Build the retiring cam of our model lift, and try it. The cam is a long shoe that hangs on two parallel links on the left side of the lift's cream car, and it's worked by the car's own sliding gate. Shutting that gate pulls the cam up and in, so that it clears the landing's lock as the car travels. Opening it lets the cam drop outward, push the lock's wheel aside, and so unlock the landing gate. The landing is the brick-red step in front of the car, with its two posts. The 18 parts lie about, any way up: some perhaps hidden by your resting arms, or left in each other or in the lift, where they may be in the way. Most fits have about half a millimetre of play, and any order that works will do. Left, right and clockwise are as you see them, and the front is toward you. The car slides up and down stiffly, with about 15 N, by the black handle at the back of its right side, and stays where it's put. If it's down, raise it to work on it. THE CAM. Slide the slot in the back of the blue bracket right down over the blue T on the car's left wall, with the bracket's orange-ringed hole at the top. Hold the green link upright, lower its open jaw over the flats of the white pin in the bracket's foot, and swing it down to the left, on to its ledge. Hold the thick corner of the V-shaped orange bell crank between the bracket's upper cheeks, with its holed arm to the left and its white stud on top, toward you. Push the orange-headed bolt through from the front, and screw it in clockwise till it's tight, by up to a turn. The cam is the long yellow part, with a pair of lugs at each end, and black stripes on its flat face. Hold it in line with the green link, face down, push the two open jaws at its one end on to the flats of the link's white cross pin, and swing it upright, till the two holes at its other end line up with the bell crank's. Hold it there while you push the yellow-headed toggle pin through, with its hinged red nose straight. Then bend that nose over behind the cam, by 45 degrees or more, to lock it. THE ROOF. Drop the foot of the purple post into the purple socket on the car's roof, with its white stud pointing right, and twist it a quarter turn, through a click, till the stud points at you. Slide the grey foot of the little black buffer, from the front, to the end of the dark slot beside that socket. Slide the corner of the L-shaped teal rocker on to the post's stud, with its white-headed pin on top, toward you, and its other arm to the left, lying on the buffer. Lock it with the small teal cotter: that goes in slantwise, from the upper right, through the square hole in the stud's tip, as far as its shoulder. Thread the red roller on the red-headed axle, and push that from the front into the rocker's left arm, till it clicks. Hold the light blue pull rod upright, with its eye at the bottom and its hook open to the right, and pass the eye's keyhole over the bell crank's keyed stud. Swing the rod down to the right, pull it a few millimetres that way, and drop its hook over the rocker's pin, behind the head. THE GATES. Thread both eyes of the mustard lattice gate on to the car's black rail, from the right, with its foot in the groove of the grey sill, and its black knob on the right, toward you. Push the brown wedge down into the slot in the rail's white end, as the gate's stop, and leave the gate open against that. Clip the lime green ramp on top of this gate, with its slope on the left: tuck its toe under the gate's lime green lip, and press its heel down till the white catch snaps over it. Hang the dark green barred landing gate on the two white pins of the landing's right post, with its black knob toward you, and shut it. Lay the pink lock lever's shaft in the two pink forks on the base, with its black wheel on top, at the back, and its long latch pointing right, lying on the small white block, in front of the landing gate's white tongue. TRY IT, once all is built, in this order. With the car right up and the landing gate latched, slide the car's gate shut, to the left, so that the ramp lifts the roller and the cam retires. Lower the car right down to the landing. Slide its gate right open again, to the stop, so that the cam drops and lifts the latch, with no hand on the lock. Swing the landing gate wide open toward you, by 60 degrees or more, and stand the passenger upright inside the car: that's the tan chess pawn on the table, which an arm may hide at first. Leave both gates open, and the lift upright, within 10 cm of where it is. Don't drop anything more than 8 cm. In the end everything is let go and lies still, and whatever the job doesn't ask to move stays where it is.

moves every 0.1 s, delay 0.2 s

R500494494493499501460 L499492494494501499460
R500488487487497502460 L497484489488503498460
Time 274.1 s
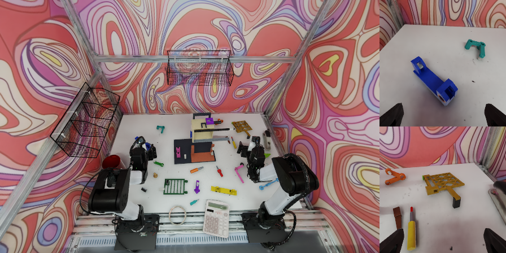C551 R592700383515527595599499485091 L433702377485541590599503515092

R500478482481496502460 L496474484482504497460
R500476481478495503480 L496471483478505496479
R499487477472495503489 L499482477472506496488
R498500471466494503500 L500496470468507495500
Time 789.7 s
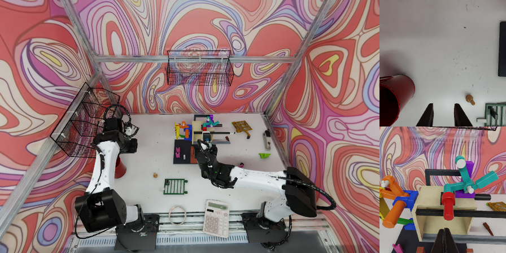C551 R519658361499513599600498501000 L427675357505591540600495501022

R508500491
R508500491
R506499493
R504499496
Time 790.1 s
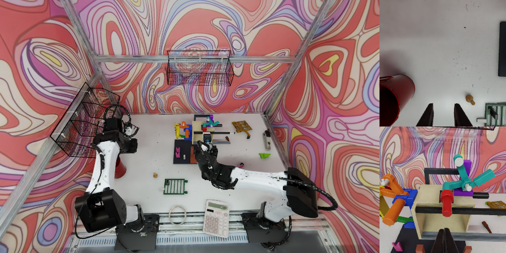C551 R520658360500514599600498501000 L427675357505591540600495501022

R502501498
R501502499
hold
hold
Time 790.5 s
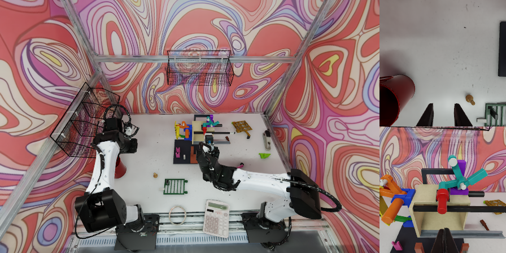C551 R521658359501513599600498500000 L427675357505591540600495501022

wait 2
R508505497496502503534
R516511494493505505534
R527517490488508508522
R533522488486511510500
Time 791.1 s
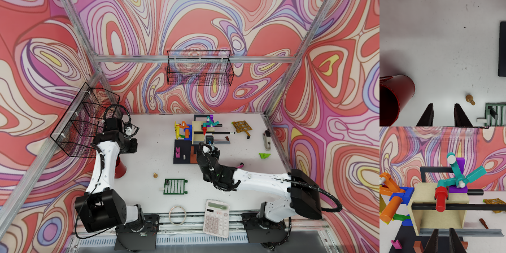C551 R523659358502516599600500498033 L427675357505591540600495501022

R538526487483512511500
R540526487483513511500
R531520491486511509500
R532520490485511509500
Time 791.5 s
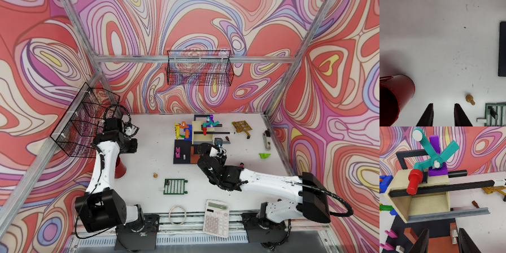C551 R533666354509530595599509488033 L427675357505591540600495501022

R533522490484511510500
R528517491487509508500
R530518490486510509500
R532522488484510509500
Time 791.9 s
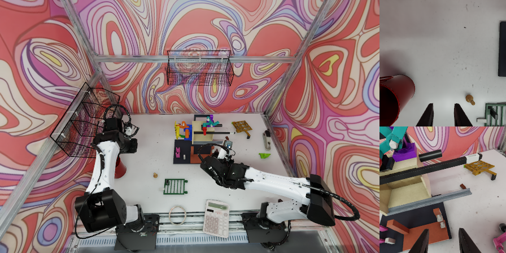C551 R542671351515543589596516476033 L427675357505591540600495501022

R528520490486509507500
R531523488485509507500
R533528485483510508500
R529525488485508505500
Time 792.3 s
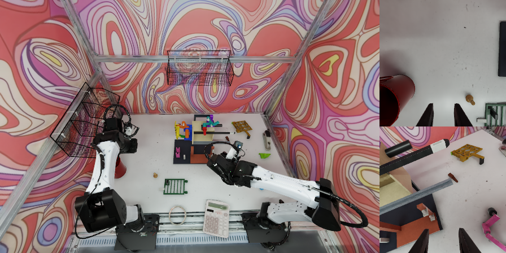C551 R550675348518554582591522466033 L427675357505591540600495501022

R530525486484508506500
R531526485483509507500
R527524487485507506500
R529524486484508506500
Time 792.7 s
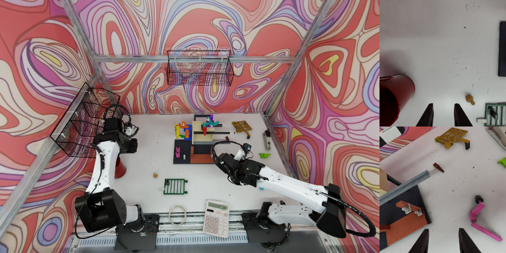C551 R560681345520566572585524454033 L427675357505591540600495501022

R530526484483508507500
R525523486485506506500
R527523485484506507500
R528524484482506508500
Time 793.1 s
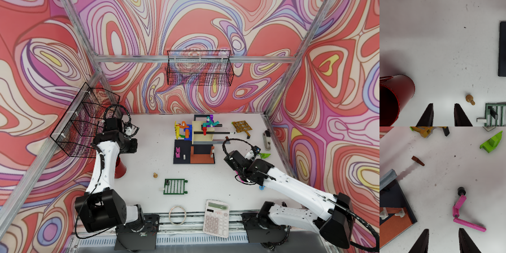C551 R571686342522576561577525441033 L427675357505591540600495501022

R523522485484504506500
R525524484483503506500
R525525483482503507500
R522522485484502506500
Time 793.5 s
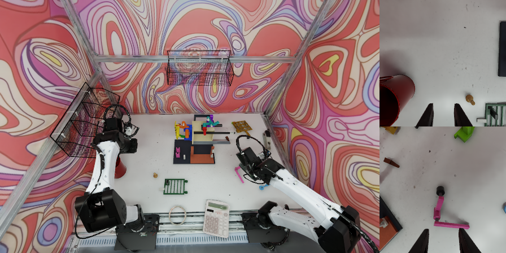C551 R579691339520585549568524431033 L427675357505591540600495501022

R522522484484502507500
R523523483483501508500
R521520485485502507500
R522521484484501508500
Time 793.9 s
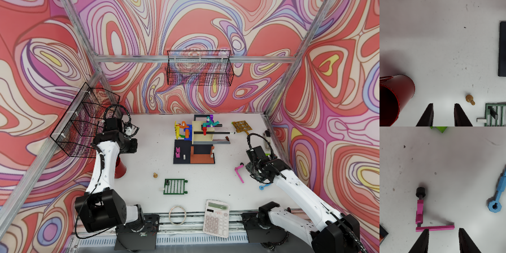C551 R588697336518591538560520422033 L427675357505591540600495501022

R521523483483500510500
R520523484484501509500
R518522484484500509500
R513520486486498509500
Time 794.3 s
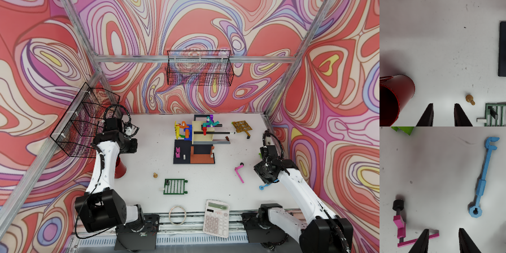C551 R600703331514596522547513413033 L427675357505591540600495501022

R515518487487500509500
R512515488489499508500
R505510492492497507500
R503508494493497506500
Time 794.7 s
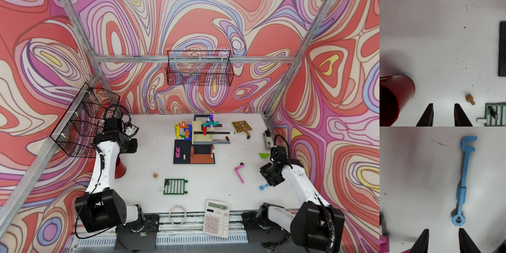C551 R606707328508599512543507410033 L427675357505591540600495501022

R503507494493498506500
R505507494493499506500
R505506495494499505500
R505504497495499505500
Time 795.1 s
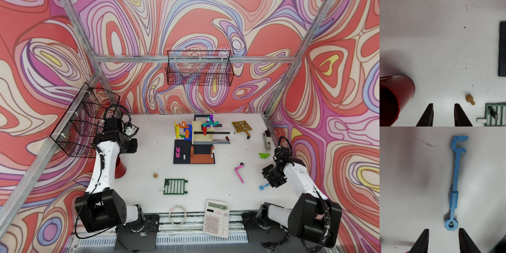C551 R608710326505600507542504409033 L427675357505591540600495501022

R505504498495500505500
R506504498495500505500
R504502500497499504500
R502500501498498503500
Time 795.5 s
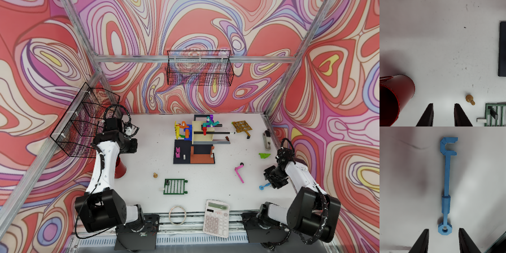C551 R610712325503600502540501408033 L427675357505591540600495501022

R500499502499498503500
R499499503499498503500
R499499502499499503500
R500499503499499503500
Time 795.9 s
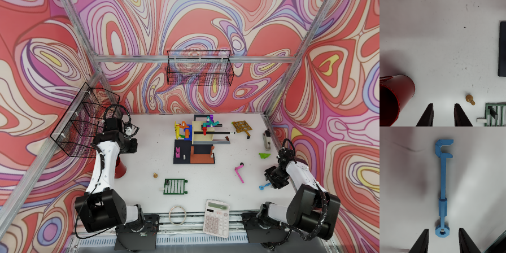C551 R611712325502600502540501408033 L427675357505591540600495501022

R500499501499499503500
hold
R498500498
R498500498
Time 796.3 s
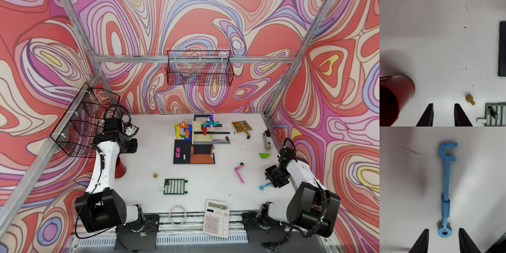C551 R611712326501600502541502409033 L427675357505591540600495501022

hold
hold
hold
hold
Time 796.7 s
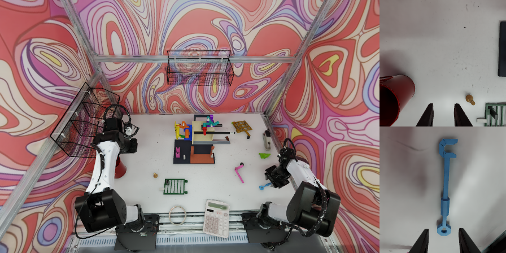C551 R610712325499600501541501409033 L427675357505591540600495501022

R501508500
R501514500499501501500
R501516500
R500518498
R499517497499502501500
R500516498
